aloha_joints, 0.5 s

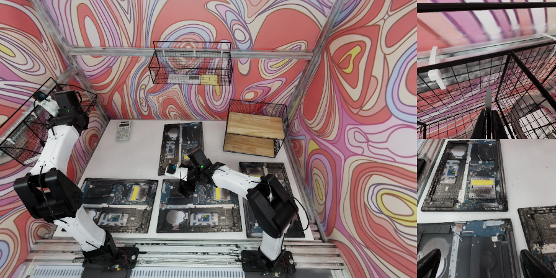R joints 43 104 67 -13 -37 -33, 264 75 112, -1 79 -61, 100 0 -2, 93. L joints 16 103 100 -23 -47 -24, 443 563 331, 37 87 -32, 93 -37 7, 4. Camera -85 -71 846, 64 1 -77, 2 -100 1
[0.281, 1.802, 1.749, -0.406, -0.818, -0.420, 0.04, 0.743, 1.815, 1.167, -0.222, -0.643, -0.580, 0.99]

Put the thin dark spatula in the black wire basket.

[0.281, 1.798, 1.743, -0.400, -0.818, -0.419, 0.15, 0.743, 1.815, 1.167, -0.222, -0.643, -0.580, 1.00]
